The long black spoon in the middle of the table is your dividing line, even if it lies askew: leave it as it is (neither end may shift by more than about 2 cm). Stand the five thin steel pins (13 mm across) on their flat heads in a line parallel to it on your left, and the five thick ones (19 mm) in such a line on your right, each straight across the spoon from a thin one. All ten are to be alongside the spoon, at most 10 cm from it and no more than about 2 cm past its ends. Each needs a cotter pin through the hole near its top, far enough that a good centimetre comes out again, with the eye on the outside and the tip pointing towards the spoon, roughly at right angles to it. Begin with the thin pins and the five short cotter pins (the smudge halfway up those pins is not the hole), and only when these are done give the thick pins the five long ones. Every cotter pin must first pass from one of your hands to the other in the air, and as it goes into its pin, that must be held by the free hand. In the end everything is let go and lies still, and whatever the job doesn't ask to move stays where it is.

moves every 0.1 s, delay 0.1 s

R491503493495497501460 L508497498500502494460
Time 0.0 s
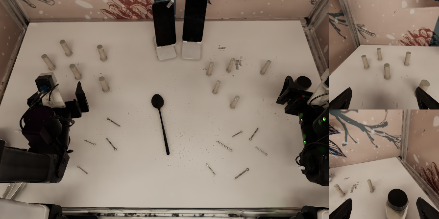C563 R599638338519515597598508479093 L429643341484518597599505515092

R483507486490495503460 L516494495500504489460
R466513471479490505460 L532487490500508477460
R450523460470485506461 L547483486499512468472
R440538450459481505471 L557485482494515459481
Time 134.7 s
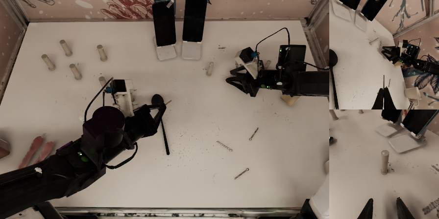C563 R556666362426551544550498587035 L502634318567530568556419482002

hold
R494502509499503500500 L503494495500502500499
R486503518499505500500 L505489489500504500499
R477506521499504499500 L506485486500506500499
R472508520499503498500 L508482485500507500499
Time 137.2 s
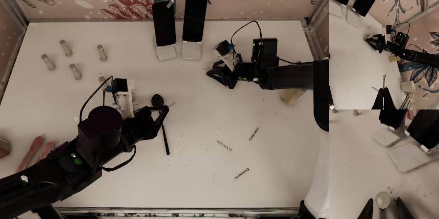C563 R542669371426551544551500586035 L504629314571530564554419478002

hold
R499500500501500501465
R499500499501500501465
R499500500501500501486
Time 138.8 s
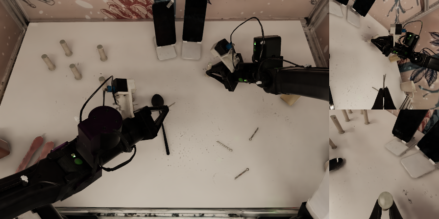C563 R536656359426552543550500587013 L504629314571530564554419478002

R469464428500507500490 L502500498
R474468442501508501490
R478468454503508502490
R481473470503508503490 L500500501
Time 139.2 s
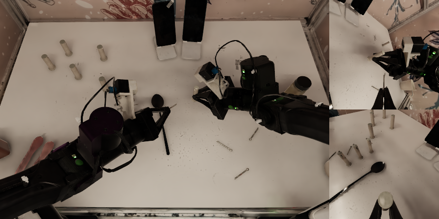C563 R523647332426554540548501588013 L505629313572530563554419477002

R483480478503508502490 L499500501
R485486486502508502490 L500500500
R487488491502507502490
R494486499503507502490
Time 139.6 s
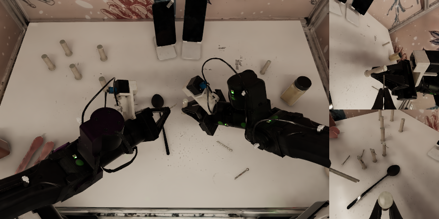C563 R515645321427554541549501587013 L505630313571530563554419478002

R499484505504506503490
R503483507505505503490
R503483507505504503490
R503484506505504503490
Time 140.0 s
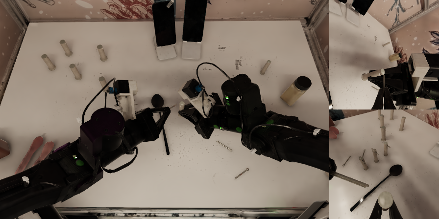C563 R514646320428555542552502586013 L505630313571530564554419478002

R502483506505503503490
R501485505504503503490
R501491504503502501490
R501496503
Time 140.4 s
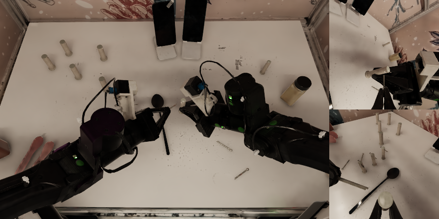C563 R514641322428551547554499584013 L505630313571530564554419478002

hold
hold
hold
hold
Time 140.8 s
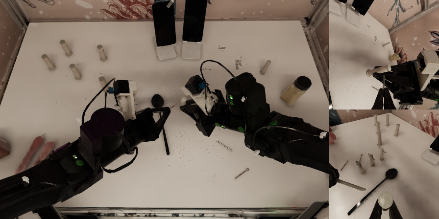C563 R514642322428551547555499584013 L505630313571530564554419478002

L503500502
R500500500 L506500504
L507500505
L506499505
L504498504
L503499503
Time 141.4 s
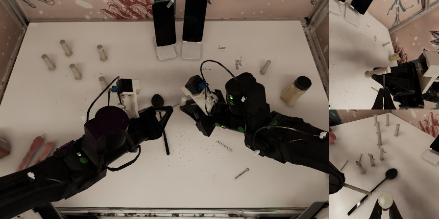C563 R514642322428551547555499584013 L506630314571531563554419478002

L503500502
L502501502
L502500502
L502499502
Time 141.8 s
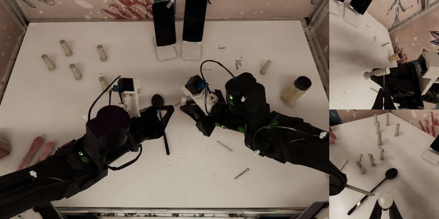C563 R515642322429552547555499584013 L507630314571530563554419478002

L502499502
L501500502
L501501502
hold
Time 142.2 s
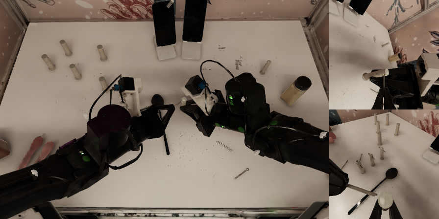C563 R515642322429552547555499584013 L508629315571530564554419478002

L501499501
L501498501
L501498501
hold
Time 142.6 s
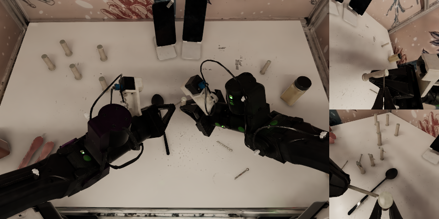C563 R514641322429552547555499584013 L508629315571530564554419478002

L500500500
L500500501
L501500501
L502500501
L502501501
hold
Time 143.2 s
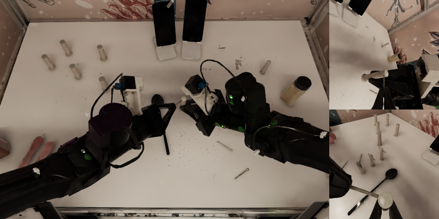C563 R514641322428551547555499584013 L508629316571530564554419478002

hold
hold
hold
L500502500503501497499
L500504501505502494499
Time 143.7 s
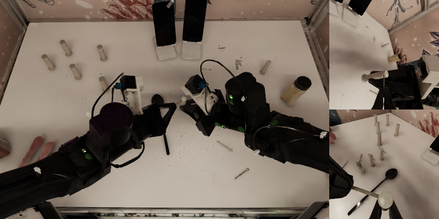C563 R514641322428551547555499584013 L509629316571530564554419478002

L500505501508504490499
L499505500510505487499
R498500499 L499504500511506486499
R497498499 L499502500511507486499
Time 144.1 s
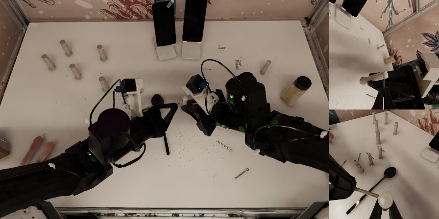C563 R515642322430553548556499583013 L510631317575519564546416471002

R496497498 L500501500510506487499
R496497498 L500500500509506488499
R496497499 L500499500507504491499
R498498501 L500499500505503494499
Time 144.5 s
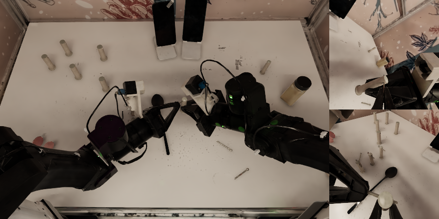C563 R515642322429553547555499584013 L511632318580503561533414461002

R500498502 L501499501503502497499
L502500502
R501501502 L503501503
R502502501 L502502502
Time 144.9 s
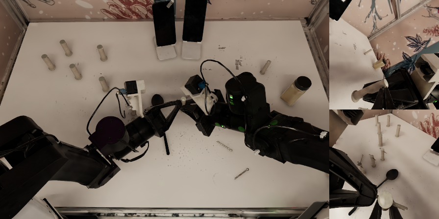C563 R514641322428551547554499584013 L513631319580497560529415457002

R502502501 L501503501
R502503500 L501504500
R502503500 L501504500
R501503500 L500503499
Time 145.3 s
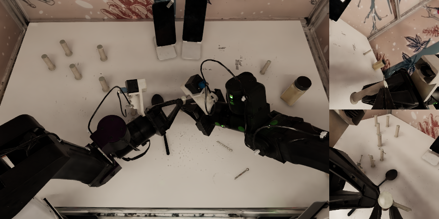C563 R514641322428551547554499584013 L513631320580497560529415457002

R501503499 L499503499
R501502499 L499503499
R501502499 L500503499
R501502499 L500503499
R501502499 L500503499
R501502499 L500503499
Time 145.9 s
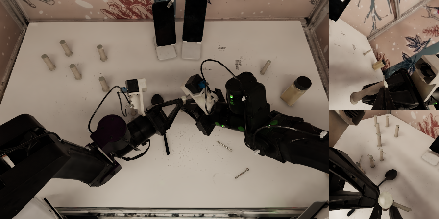C563 R514641322428551548555499584013 L513631320580497560529415457002

R501502499 L500503499
L500502499
L500502499
L500502499
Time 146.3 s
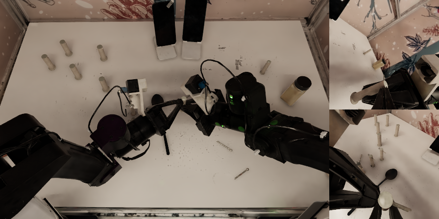C563 R514641322428551547555499584013 L513631320581497559529415457002

L500502499
L500502499
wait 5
L499501500499500500524
L499501500500500500524
L499501500500499500517
hold
hold
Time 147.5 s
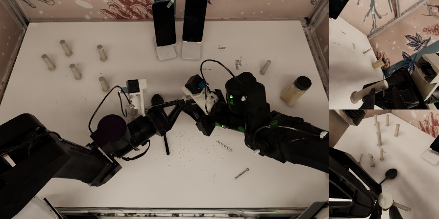C563 R514641322428551547555499584013 L513632320581498559529415457024

L498499501
L499499501
hold
L497498500
L495498498
L487498492
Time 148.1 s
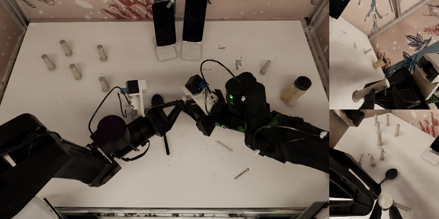C563 R514641322428551547554499584013 L513632320581498559529414457024

L481497487
R497501499498501502490 L466491494498494502500
R494502498497502503490 L455482503497488504500
R487506495495504504490 L442478514492480509500
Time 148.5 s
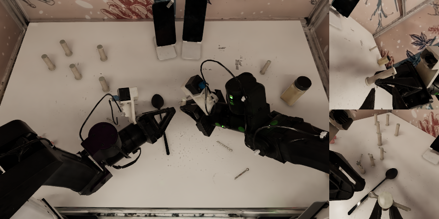C563 R515642322428552547555500584013 L505634317579502562533414461024

R480508493495506505490 L433490519486475514500
R472513491495510506490 L435510520479474518500
R469516492495515506490 L440524520475474519500
R465516493497519505490 L456529515476480517500
